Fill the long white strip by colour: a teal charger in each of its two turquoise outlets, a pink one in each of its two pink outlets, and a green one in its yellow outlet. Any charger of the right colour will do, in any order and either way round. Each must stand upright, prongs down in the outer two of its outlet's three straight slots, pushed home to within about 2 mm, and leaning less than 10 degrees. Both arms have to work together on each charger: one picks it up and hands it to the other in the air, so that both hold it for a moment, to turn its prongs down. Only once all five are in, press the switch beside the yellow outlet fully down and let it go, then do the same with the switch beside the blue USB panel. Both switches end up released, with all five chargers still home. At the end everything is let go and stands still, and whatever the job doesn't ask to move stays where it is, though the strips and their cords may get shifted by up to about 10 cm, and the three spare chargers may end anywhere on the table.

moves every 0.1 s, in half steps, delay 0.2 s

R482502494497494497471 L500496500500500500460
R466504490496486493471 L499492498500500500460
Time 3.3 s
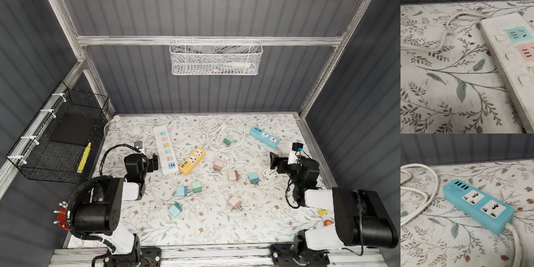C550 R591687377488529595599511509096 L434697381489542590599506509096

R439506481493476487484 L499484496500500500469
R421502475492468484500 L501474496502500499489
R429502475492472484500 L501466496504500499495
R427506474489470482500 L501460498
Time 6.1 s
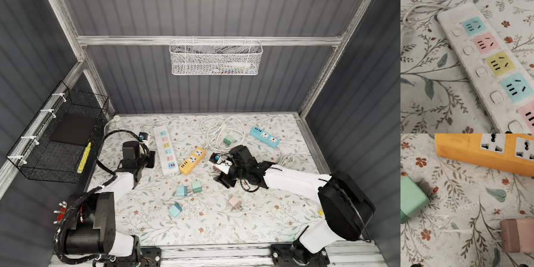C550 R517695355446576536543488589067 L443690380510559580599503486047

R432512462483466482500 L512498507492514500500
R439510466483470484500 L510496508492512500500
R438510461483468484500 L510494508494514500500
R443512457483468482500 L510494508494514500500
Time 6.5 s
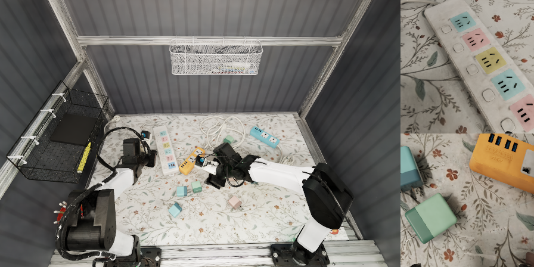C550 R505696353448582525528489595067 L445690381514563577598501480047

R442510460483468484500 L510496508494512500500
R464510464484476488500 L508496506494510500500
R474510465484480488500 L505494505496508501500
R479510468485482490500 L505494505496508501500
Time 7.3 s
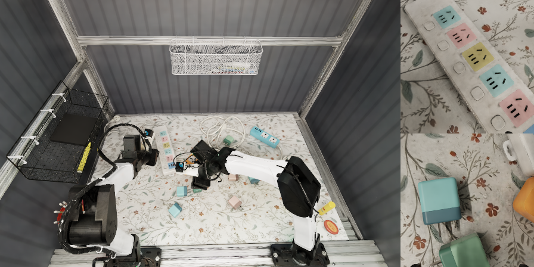C550 R491698348455589509507494600067 L447691381521567571596499473047

R483506474488486495500 L504492507500506500500
R481504476488488495500 L504492507499506498500
R483504475488488495500 L504492507
R488504476489490497500 L502490508
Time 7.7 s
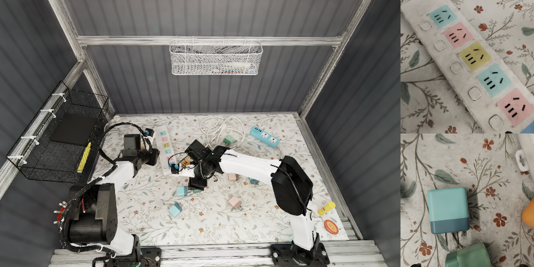C550 R488698347457590505502496600067 L448691381522568570596499471047

R494504477489492497500 L500488508
R499504480491494498500 L500488508
R495504483491494498500 L500490506
R495502483492494500500 L499496502
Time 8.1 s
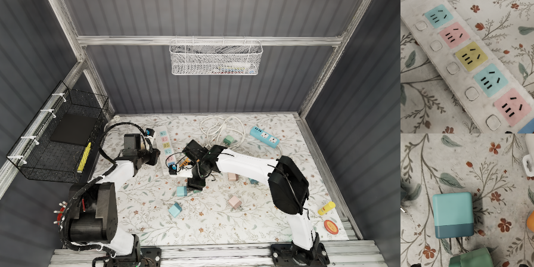C550 R487698346459591503500497600067 L448691382523568569595498469047

R493502483492494500500
R496502485494496500500
R495500489
R498500494
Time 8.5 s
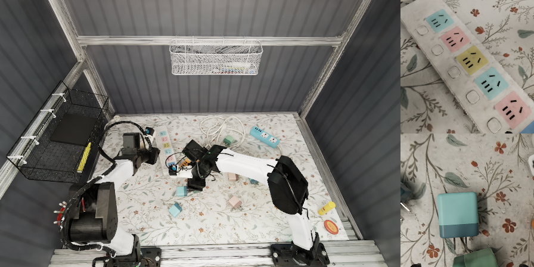C550 R486699345459591500498499600067 L448690382524568569595498469047

hold
hold
hold
hold
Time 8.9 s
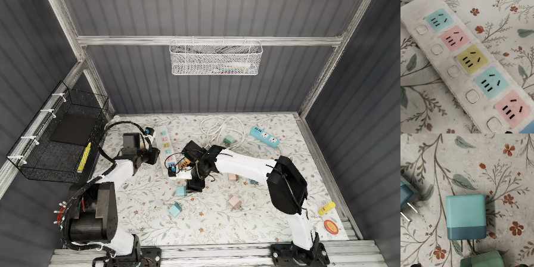C550 R486699343459591498497501600067 L448690382524568569595498469047

R490518503500498500500
R478536502500496500500
R471552501
R468552498501494502500
R469540500503494503500
R472526503503496505500
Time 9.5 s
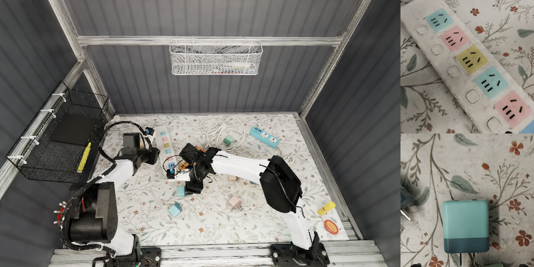C550 R484705343461592496496502600067 L448690382524568569595498469047

R476518504504496507500
R481516505504498507500
R486516504503498505500
R490520501
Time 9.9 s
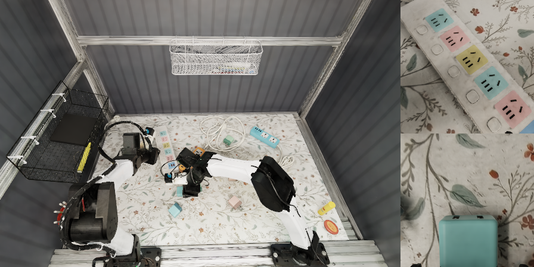C550 R481711343461592496494502600067 L448690382524568569595498469047

R493522498
R495526495
R497526495
R498522494
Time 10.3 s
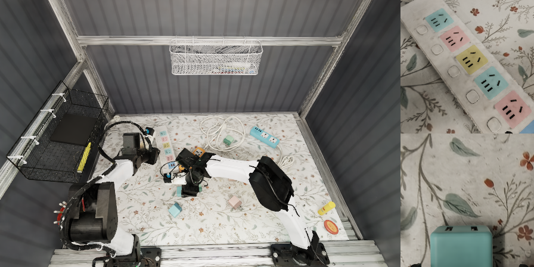C550 R480712344459591497494501600067 L448690382524568569595498469047

R502518493
R504514493
R504514493
R506514492
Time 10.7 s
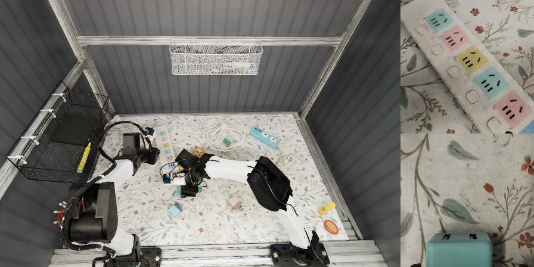C550 R479714344459591497493500600067 L448690382524568569595498469047

R506514492
R505512495
R501504498
hold
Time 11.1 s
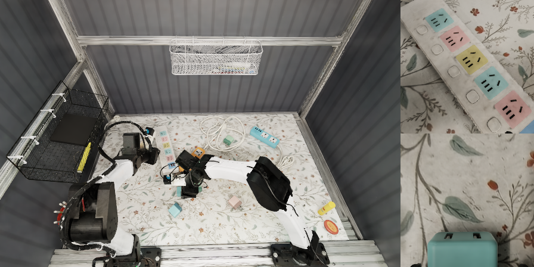C550 R479715343459591496493501600067 L448690382524568569595498469047

hold
R502502499500500500460
R502502499500500500460
R502500499500500500460
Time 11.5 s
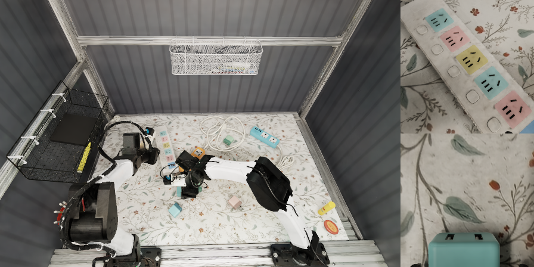C550 R479715343459591497493501600058 L448690382524568569595498469047

R500500500500500500462
R502500499500500500462
R500500500500500500462
hold
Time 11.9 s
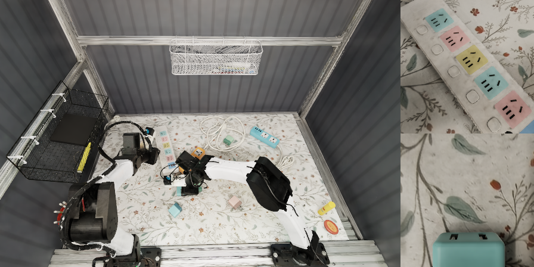C550 R479715343459591496493501600040 L448690382524568569595498469047

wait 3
R502488499
R502476499
R502450501
R505424505501502502490
R512404515501504510490 L513496494497500495500
R518388528501506520490 L526492489491498488500
R526382543502510532490 L550486477483498474500
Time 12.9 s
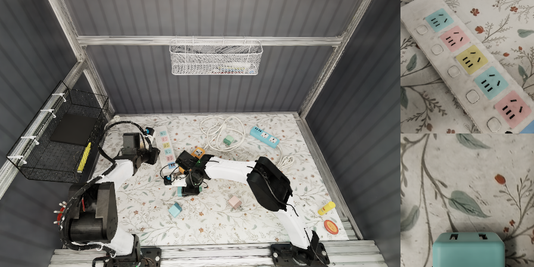C550 R481714342461592495493503600040 L448690382524568569595498469047

R542394555500514539490 L569482465476496463500
R546410558499514542490 L587478452471498454500
R540416558500512546490 L591474447468496450500
R532412558503510549490 L591470445468494449500
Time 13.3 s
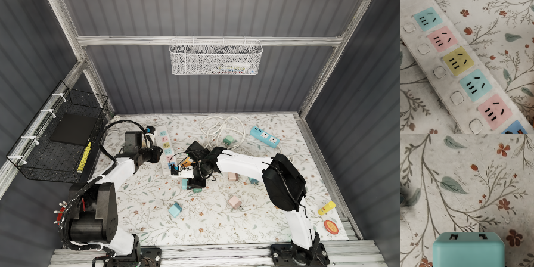C550 R487703347451587496499504600040 L453689381530569566595486472047

R527404557504510553490 L591470445468494449500
R528398559506510554490 L590470443467494447500
R528398561506510554490 L589470445465494447500
R530398560506510552490 L589468445465494447500
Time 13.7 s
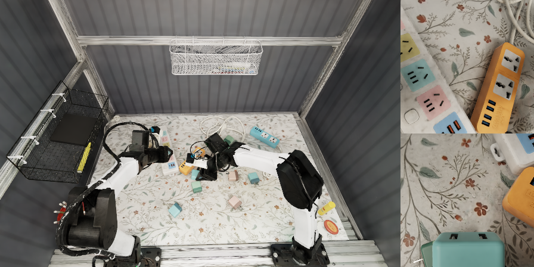C550 R497698356437578498507509599040 L466685375544569558590462477047

R532398558504510553490 L589468445465496447500
R517412539505506542490 L563474456475496461500
R501426520506502530490 L558478460476496465500
R490438509508498521490 L552480463479496466500
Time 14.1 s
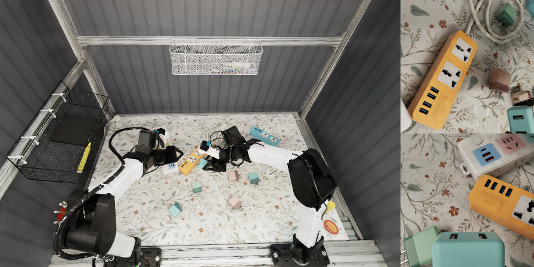C550 R504691365423564502513512598040 L478681370558564550578439488047

R488444501508498514490 L556484460479498468500
R490448503507498513490 L541490466485500475500
R492452502507500511490 L535490468488500478500
R493458504506500509490 L532492471489500480500
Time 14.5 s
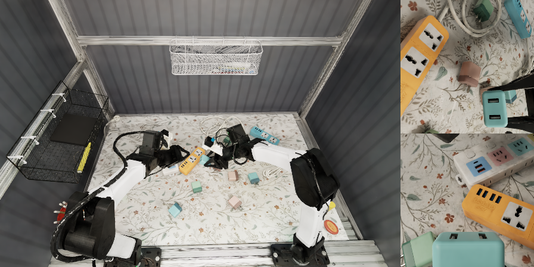C550 R505689366419558503513513598040 L485677367566560546568427496047

R495470503506500507490 L534492470489502482500
R497488503 L530492471492502484500
R499498502 L526494472492502486500
L524496473492502486500
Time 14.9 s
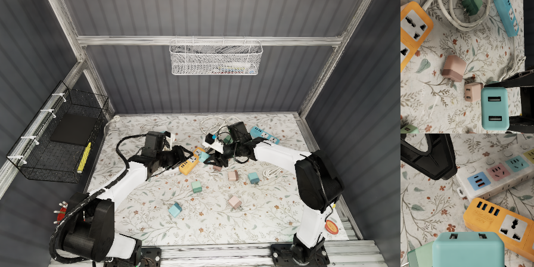C550 R504683366416555504512511599040 L489676365570556544562422501047

L526494474493502487500
L524494475493502487500
L519496476496502491500
L511498479496504493500
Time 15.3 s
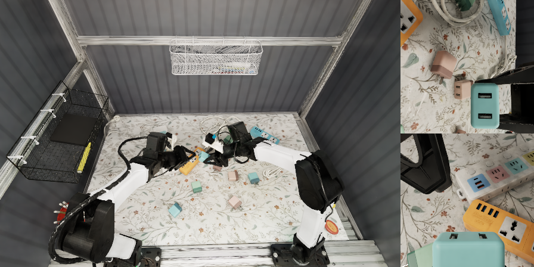C550 R504683367416554505512511599040 L492675364573553543558418504047

L509500479499504496500
L507502480
L507502480
L507502480
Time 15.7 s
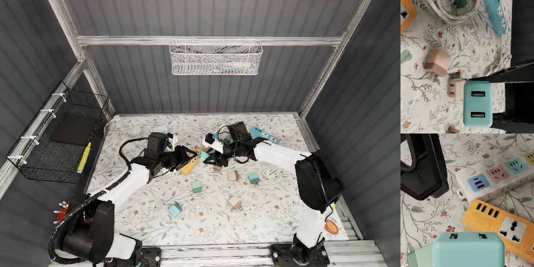C550 R504683367416554505512511599040 L493675364574552543556417505047

L506500484
L504500491
L501502496
hold
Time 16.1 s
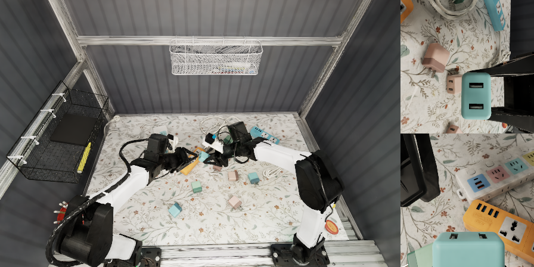C550 R504683367416554505512511599040 L494674362575552542555417504047

hold
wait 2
L510506506
L520510511
L532516520
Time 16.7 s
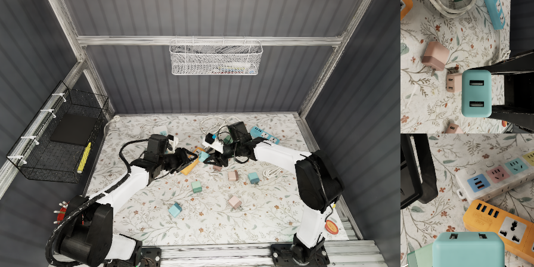C550 R504683367416554505512511599040 L494675361575551541555416504047

L532524529
L528524534501496502500
L517510533
L516498535506496500500
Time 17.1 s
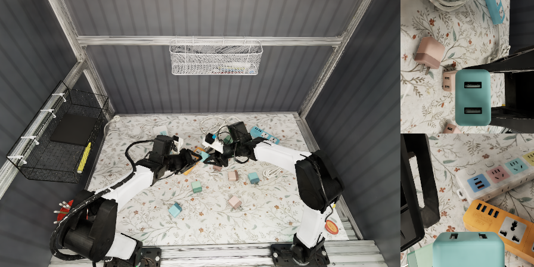C550 R504683367416554505512511599040 L499678361576552539555416504047

L515496533506496500500
L517500533
L516504531
L515504531
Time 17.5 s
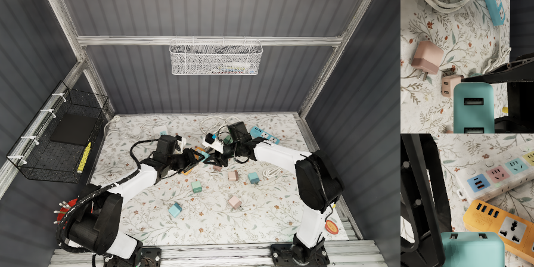C550 R504683367416554505512511599040 L502679363577551539554416503047

L515504531
L512502530
L507500527
L504500524
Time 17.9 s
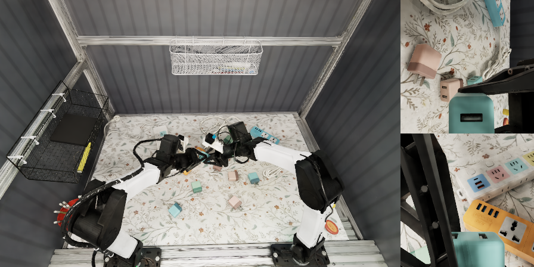C550 R504683367416554505512511599040 L504680364577551539554416502047

L502498522
L501500520
L501500520
L501500520
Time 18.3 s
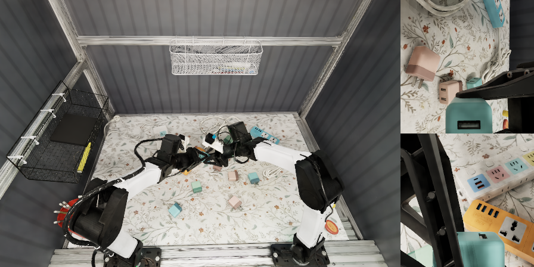C550 R504683367416554505512511599040 L504680365577551539554416502047

L500500516
L501502510
L499502504
hold
